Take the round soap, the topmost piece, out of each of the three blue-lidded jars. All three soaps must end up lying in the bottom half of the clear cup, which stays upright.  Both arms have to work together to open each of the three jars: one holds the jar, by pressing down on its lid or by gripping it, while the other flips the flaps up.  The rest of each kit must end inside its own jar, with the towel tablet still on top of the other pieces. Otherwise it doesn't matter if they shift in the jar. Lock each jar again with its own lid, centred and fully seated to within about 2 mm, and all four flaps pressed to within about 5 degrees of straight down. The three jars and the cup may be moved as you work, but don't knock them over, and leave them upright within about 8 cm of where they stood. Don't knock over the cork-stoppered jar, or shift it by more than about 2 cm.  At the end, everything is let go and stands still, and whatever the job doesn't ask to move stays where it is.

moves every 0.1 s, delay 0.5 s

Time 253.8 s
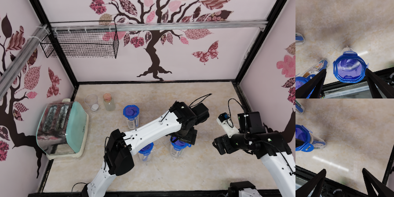C550 R574677338481587545593501538083 L529683345503597522594505466090

L510490503503500494500
L506495502502500496500
L504497501
L502497500
L500498499
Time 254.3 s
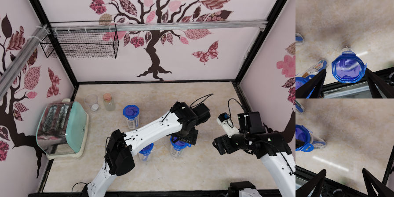C550 R574677338481587545593501538083 L530682345504597523594504466090

L499498499
L498498499
L499496500
L499495500
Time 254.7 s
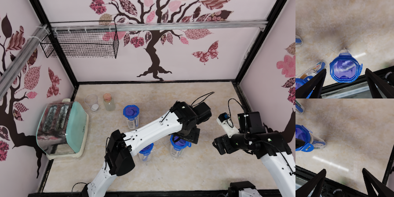C550 R574677338481587545593501538083 L532681346508597525594501466090

L499494500
L499494500
L499496500
hold
